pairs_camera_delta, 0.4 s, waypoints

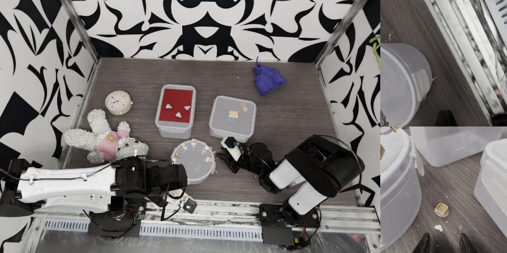R 126 103 869, -71 -25 66, 60 -71 37, 28. L -57 204 713, 30 33 90, -52 84 -14, 0. Camera 843, -1 -47 -88

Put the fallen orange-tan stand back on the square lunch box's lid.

R: position x=-11 y=-8 z=+11 rotation rx=+0.5 ry=+0.1 rz=+2.2 grip=-1 | L: position x=+14 y=+9 z=+50 rotation rx=+1.1 ry=-12.3 rz=-0.2
